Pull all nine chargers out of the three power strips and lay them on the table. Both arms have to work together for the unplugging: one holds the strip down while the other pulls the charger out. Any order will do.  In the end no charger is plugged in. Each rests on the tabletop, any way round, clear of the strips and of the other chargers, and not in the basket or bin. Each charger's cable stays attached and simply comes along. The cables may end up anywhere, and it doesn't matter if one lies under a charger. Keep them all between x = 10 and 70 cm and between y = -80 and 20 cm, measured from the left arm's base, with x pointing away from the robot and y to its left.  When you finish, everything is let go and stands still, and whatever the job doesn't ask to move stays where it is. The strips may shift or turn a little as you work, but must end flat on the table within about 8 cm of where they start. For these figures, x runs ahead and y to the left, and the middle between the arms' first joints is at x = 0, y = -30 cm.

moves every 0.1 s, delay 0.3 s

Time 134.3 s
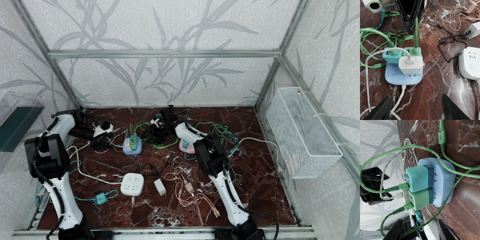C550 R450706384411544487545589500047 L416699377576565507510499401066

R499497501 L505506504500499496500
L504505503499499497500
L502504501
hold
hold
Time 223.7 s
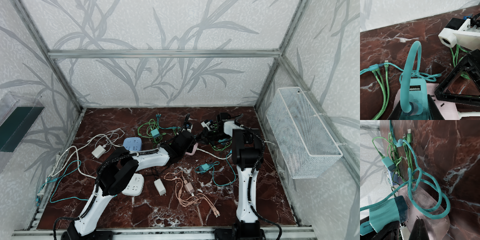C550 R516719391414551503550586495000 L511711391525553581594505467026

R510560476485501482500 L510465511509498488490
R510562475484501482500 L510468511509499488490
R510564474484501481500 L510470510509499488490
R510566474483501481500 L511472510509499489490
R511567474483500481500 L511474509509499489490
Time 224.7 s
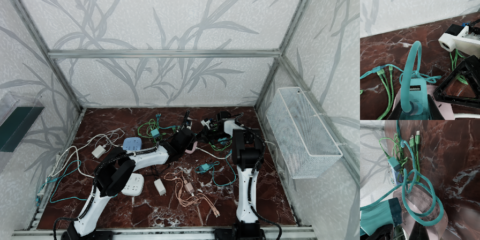C550 R516716392413549504549587496000 L511706392524552582595504469026

R510567472483500482500 L511484507508501491490
R506556475485500487500 L504515500
R506553477487500487500 L497588491486504517490
R506553477487500487500 L497639491477504528490
R507553477486500487500 L497645491475504530490
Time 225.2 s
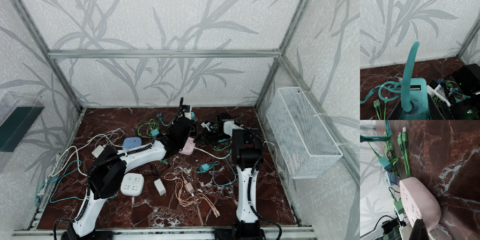C550 R517720391415553503553585493000 L515664397533516593594481470026

R507553477486500486500 L496629490477504527490
R507553477486500486500 L496598491482503522490
R506553477487500486500 L495565493487502515490
R507553477487500486500 L496539495492501510490
R507553477487500486500 L496522497495500506490
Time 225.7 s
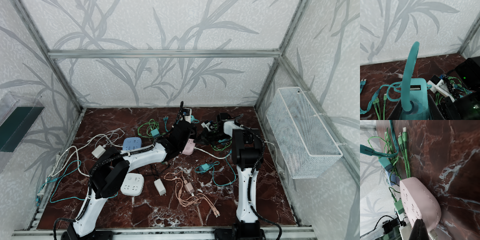C550 R517720391415553503553585493000 L515689396532534589595492469026

R507553477486500486500 L497512498497499503490
R507553477486500486500 L498508500
R506553477486500486500 L498505500
R506553477487500486500 L499503501
R507553477487500486500
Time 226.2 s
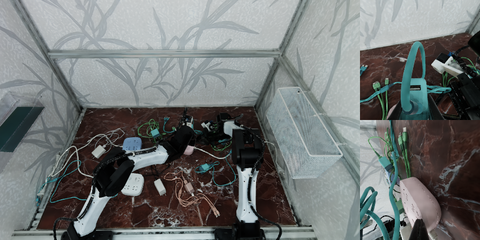C550 R517720391415553503552585493000 L514698394530542586595497468026

R507553477486500486500 L499498501
R507553477486500486500 L500498501
R506553477486500486500 L500498501
R507553477486500486500 L497497497497500501490
R507553477486500486500 L494496493492500503490
R506553477486500486500 L482499491485500506490
R507553477486500486500 L474496491481501507490
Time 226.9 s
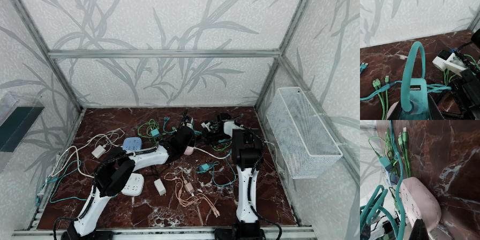C550 R517720391415553503552585493000 L513700394529544585595498469026

R507553477486500486500 L465493498479501506490
R507553477486500486500 L459489505478500505490
R505543481489500488500 L459489509478500505490
R504534485491500491500 L461495507476502506490
R503526488493500493500 L465506504475503507490
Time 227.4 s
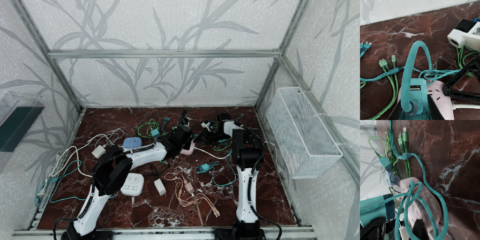C550 R517720391415553503552585493000 L503709393521566572595503470026

R502519491495500495500 L469521499474504508490
R502517492495500495500 L476531493477504509490
R501511494496500496500 L480536487479505508490
R501507495497500497500 L485528487484505506490
R500504497498500498500 L490518492488504504490
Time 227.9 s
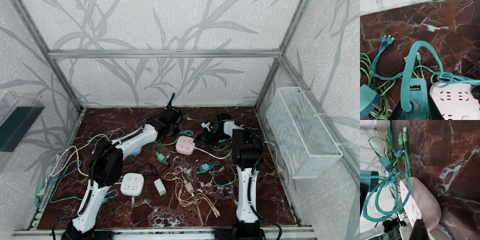C550 R517720391415553503552585493000 L490708401515582556596500473026

R500501498499500499500 L492512497491503502490
R500500498 L494508497493503502490
R501498498 L495509495494503501490
R501496498 L496508495496503501490
R502494498 L498509495497503500490
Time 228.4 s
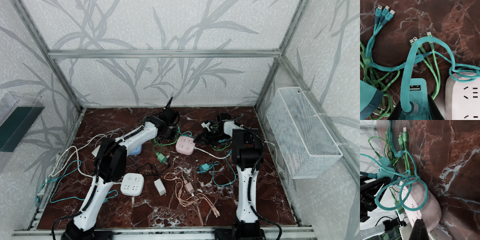C550 R517720391415553503552585493000 L486717399512589544596502471026

R503491499 L498508496497502501526
R504488500 L498507495497502501526
R504487502 L498505496497502500519
R503488503 L498505496497502500500
R501488505504500499500 L498505496497502500500
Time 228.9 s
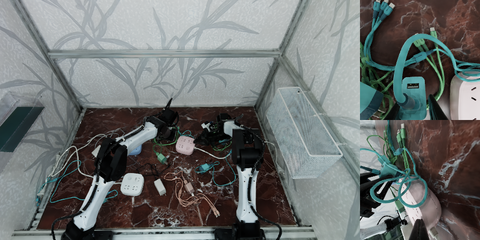C550 R517720389415553501552585490000 L485718399511590543595502470050

R501488506505500500500 L498505496497502500500
R501488506505500500500 L498504496497502500500
R502488506505500500500 L498504497
R501488506505500500500 L498504497
R500489505504500500500 L498504496
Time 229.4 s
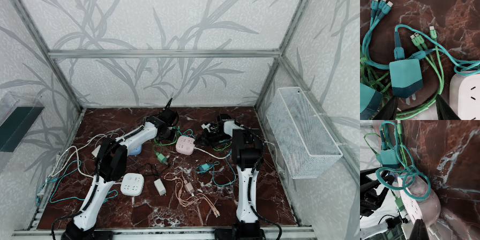C550 R517720388415553500553584488000 L485718399512590542595502469050

R500492505503500500500 L499504497
R500496504 L499503497
R500499502 L499502498
hold
hold
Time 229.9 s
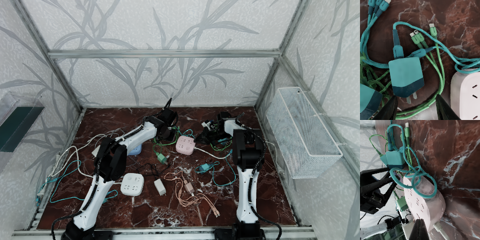C550 R517717390416554502554584492000 L485719398512591540595501468050

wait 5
L501498501
L501498501
L501498501
L501498501
hold
hold
L501498501
hold
R503496499 L504498501
R505491498 L507498502
R510479491 L510498502
R514467484 L510499502
R511467484 L508500500
R509467475 L509500498
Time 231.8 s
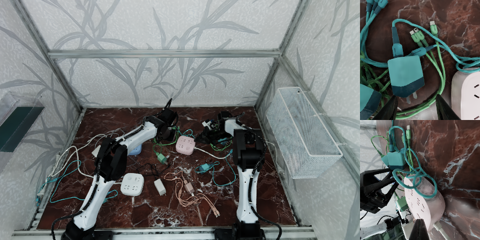C550 R518717390416554502554584492000 L485719399512591540595501468050

R507474466497499501500 L508499497
R506480463495499501500 L508498497
R506477462496499501500 L506494497
R507475462497499501500 L504490497
R505477462496499501500 L503488497
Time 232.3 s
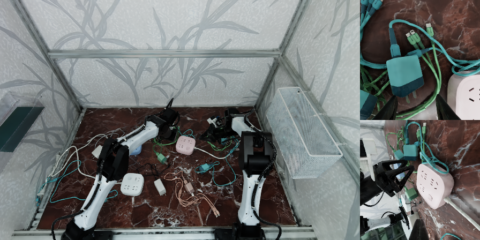C550 R523703382416554504554584494000 L487719399512591540595501468050

R505477459496499501540 L500472493
R504477455496499501540 L498456488
R503483461495499502540 L494445482
R502488470495499502540 L492433479504499498500
R500495480495499502540 L490432478505499498500
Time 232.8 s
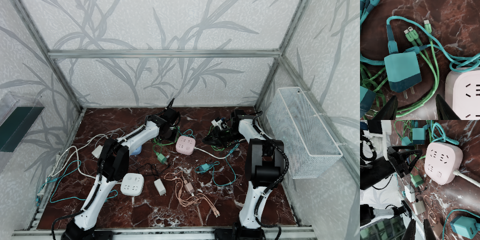C550 R527693370416554505554584495038 L486719396511592537595502468050

R498501485494499502530 L485444473504499498500
R498502488495500502513 L481458468
R498501491496500502505 L479469467
R498500492496500502500 L483471473503499500540
R498500494497500501500 L486474477504499499540
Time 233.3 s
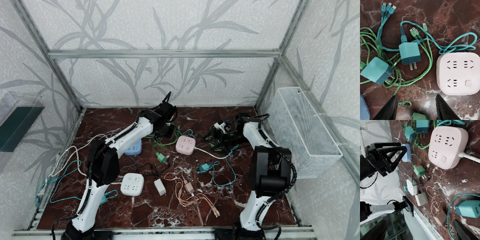C550 R528689364416554504554584495093 L482701388512592538595501468050

R498500494497500501500 L488477481504499499525
R498500495497500501500 L491479485505499498500
R498500496497500501500 L493480490505499498500
R499500497 L495481492505499498500
L498482496505499498500
